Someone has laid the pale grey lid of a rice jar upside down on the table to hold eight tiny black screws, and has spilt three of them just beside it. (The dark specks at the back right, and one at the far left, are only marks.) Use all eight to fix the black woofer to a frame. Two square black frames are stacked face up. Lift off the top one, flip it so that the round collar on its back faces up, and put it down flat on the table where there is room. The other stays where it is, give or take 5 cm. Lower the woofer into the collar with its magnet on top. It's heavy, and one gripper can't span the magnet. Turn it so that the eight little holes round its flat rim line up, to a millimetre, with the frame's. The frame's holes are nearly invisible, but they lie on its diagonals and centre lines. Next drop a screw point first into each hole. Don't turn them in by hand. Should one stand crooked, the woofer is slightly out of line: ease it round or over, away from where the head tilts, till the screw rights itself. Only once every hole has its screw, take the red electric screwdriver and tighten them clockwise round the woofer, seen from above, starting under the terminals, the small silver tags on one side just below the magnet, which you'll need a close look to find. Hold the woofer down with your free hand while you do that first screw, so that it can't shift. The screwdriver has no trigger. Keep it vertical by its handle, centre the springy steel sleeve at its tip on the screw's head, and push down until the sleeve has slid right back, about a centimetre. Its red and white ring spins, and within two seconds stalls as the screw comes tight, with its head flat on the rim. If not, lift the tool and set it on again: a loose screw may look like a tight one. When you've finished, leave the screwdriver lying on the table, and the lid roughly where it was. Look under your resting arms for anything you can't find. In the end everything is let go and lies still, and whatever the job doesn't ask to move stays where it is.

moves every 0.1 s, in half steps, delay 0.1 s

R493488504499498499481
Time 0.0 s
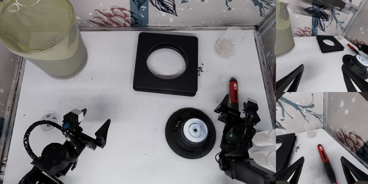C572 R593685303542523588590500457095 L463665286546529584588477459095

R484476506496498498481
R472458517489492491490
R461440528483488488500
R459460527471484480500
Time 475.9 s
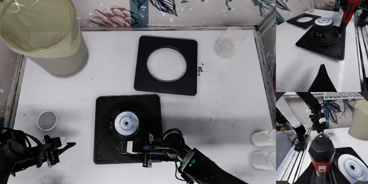C572 R482672258403524507508504600032 L439690264580551532538498407000

R490472501507498510490
R491476502507498507490
R493478504507500507490
R493480507505502506490
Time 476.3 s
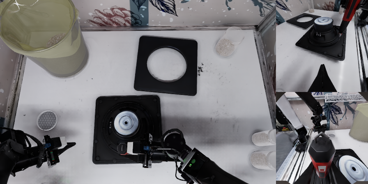C572 R481670257402522505506504600032 L439690264580551532538498407000

R494482508507502505490
R495486510506504503490
R500492511506506503490
R501498510504506502490
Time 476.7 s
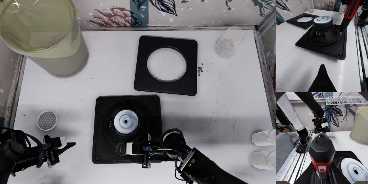C572 R480668256402519503504503600032 L439690264580551532538498407000

R501502510503506500490
R501502510
R501502507
R501504507
R500508508
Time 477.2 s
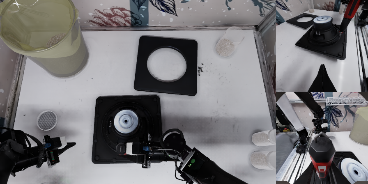C572 R480668257402519504505502600032 L439690264580551532538498407000

R501514507
R500522506
R501530504
R500538503
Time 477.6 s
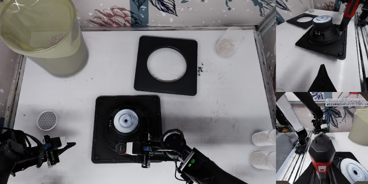C572 R480667257402518505505501600032 L439690264580551532538498407000

R501546501
R504550499
R506548500
R507546499
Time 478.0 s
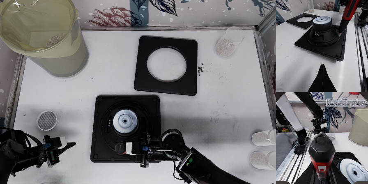C572 R479669257402517505505501600032 L439690264580551532538498407000

R507546499
R509548498
R509548498
R509544498
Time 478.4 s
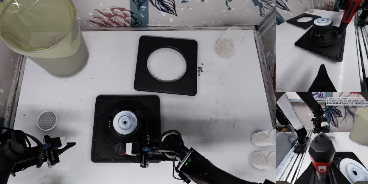C572 R479671257402517505505500600032 L439690264580551532538498407000

R508538500
R508534500
R510534499
R510534499
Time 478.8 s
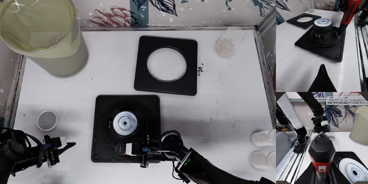C572 R479672257401517504505500600032 L439690264580551532538498407000

R510534499
R508532500497502494490
R507522502
R506516503
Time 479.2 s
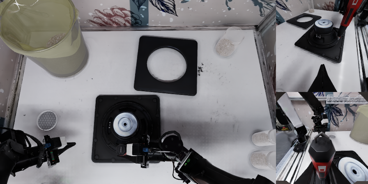C572 R480674256402517504505500600032 L439690264580551532538498407000

R506516503
R506516503
R504516502496500496490
R504516502496500496490
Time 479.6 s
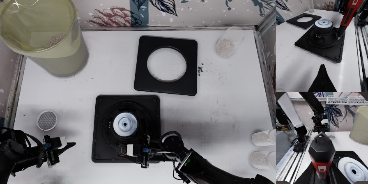C572 R480674257401516505505500600032 L439690264580551532538498407000

R503516500496500496490
R503516500495500494490
R503516500495500494490
R503516497495500494490
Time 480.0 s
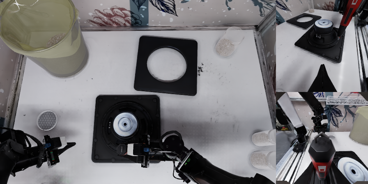C572 R480674257401516505505499600032 L439690264580551532538498407000

R501514499495500494490 L518516522495500507500
R501514499496500496490 L535530541492500515500
R501514499496500496490 L531530539495500515500
R501514499496500496490 L537528537494492520500
R503514497496500496490 L545526532492486521500
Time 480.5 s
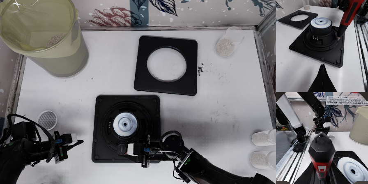C572 R480674257401516505505499600032 L445694267578557527534498406000

R501514499496500496490 L546520523495490518500
R501514499496500496490 L537524526497486514500
R503514497496500496490 L524532529497482511500
R503514497496500496490 L520532522498486510500
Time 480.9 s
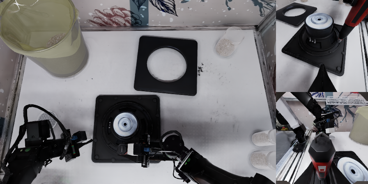C572 R480674257401516505505499600032 L454697267574563523533496406000

R503514497496500496490 L512528516504488507500
R503514497496500496490 L504524516507488505500
R503512497496500496490 L502526509508492503500
R503512497496500496490 L502520509508494503500
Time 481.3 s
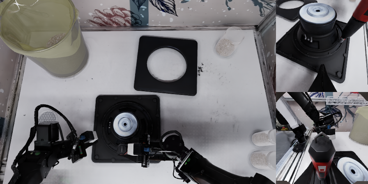C572 R480674257401516505505499600032 L457703265571566523537493407000

R503512497496500496490 L504514510511496503500
R503512497497500494490 L504512510511496503500
R503512497497500494490 L502514509510496502500
R502512496496500496490 L502512509510496502500
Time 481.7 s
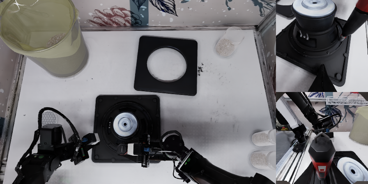C572 R480674257401516505505499600032 L457705264571566524537493407000

R503512497496500496490 L501508510510498502500
R503512497496500496490 L501504513510498502500
R503512497496500496490 L499502514510498502500
R503512497 L498502513508498503500
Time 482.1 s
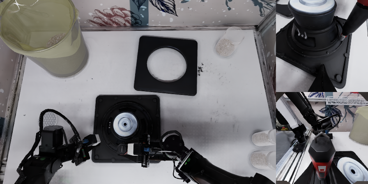C572 R480674257401516505505499600032 L458706264571566525538495408000

R501512499 L498502510508498503500
R501512499 L498502510507498502500
R501510499 L500502508506498503500
R501510499 L500500508
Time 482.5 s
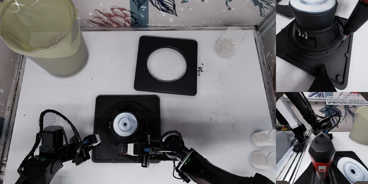C572 R480674257401516505505499600032 L458706264570566526538496408000

R501510499 L500500506
R501510499
R501508499
R501508499
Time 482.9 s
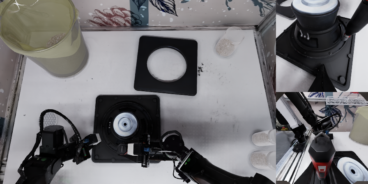C572 R480674257401516505505499600032 L458706266569566528539499408000

R501508499 L500506497
R501508499 L500510497
R501506499 L500516497
R501508499 L500518500
R501508499 L500520500
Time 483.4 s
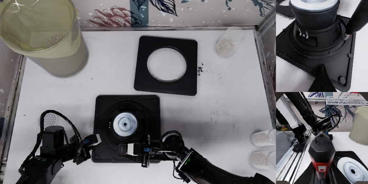C572 R480674257401516505505499600032 L458707266570565529538499408000

R501508499 L500500500500500500500
R501506499 L500500500500500500500
R500508497
R500508497
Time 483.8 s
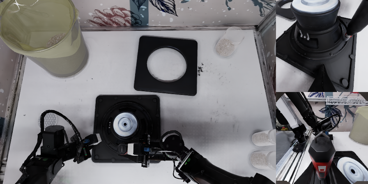C572 R480674257401516505505499600032 L458707266571564529538500408000

R500508497
R501506499 L497508494496500501500
R501506499 L496512490493498504500
R500508497 L493516487491498505500
R500508497 L491520484490498507500
R500508497 L489524480487496509500
R501506499 L487528477485496511500
R500506497 L488528478485496511500
R500506497 L488528478486496508500
R500508497 L488526478486496508500
R500506497 L490526477486496508500
R500506497 L488528478486496508500
R501508499 L488528478486496508500
R500506497 L490526477486496508500
R500508497 L490526477486496508500
R501504499 L476548459475494517500
R500504500499500499490 L464570441464490525500
R499478501507500507490 L466568442466490526500
R494452503514498515490 L467564443468490524500
R491428502519498523490 L467562446468492524500
R490404504524498529490 L467562446466490526500
R489390502530496535490 L467562446466490526500
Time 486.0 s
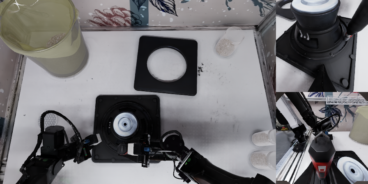C572 R480674257401516505505500600032 L458707266570564530538501408000

R487374504534496540490 L467562446466490526500
R487362504538496544490 L467562446465490524500
R489350502541496547490 L467562446467490523500
R489352502541496547490 L467562446465490524500
R489352502541496547490 L467562446465490524500
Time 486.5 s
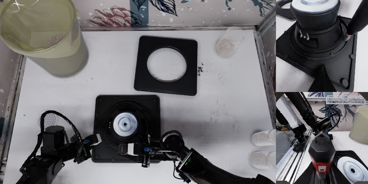C572 R480674257402517505505500600032 L458707266570565530538501408000

R487352504542496548490 L468562445465492524500
R487352504541496547490 L467562446467490523500
R487352504541496547490 L467562446467490523500
R487354504539496548490 L467562446465490524500
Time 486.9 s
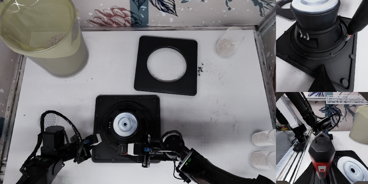C572 R480674257402517505505500600032 L458707266570565530538501408000

R487356504539496548490 L468562445465492524500
R493406498530496535490 L468562445467492523500
R500472492514496515490 L467562446465490524500
R502526490497496497490 L468562445465492524500
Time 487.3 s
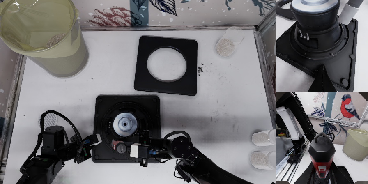C572 R479654259400495506507484598032 L458707266570565530538501408000

R505554490486498485490 L468562445465492524500
R506574492480500475490 L467562446467490523500
R507582493477502472490 L467562446465490524500
R507580493477502472490 L468562445465492524500
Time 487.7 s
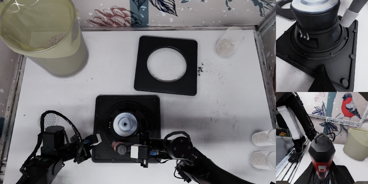C572 R479658258400501505505487599032 L458707266570565530538501408000

R507562493481502479490 L468562445465492524500
R506556495482502481490 L467562446467490523500
R506550495484502482490 L467562446465490524500
R507550496485502484490 L467562446465490524500
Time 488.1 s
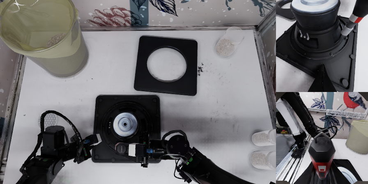C572 R479663258400507505504492600032 L458707266570565530538501408000

R507548496485502484490 L468562445465492524500
R507548496485502484490 L467562446465490524500
R506550495485502484490 L467562446465490524500
R506546495486502485490 L467562446465490524500
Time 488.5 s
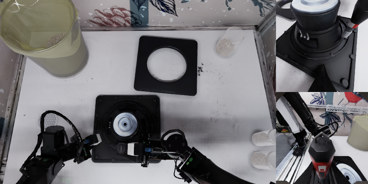C572 R479666258401512505504496600032 L458707266570565530538501408000

R506540495488502487490 L467562446467490523500
R506536497489502488490 L467562446467490523500
R506532497491502490490 L467562446465490524500
R506528497492502491490 L468562445465492524500
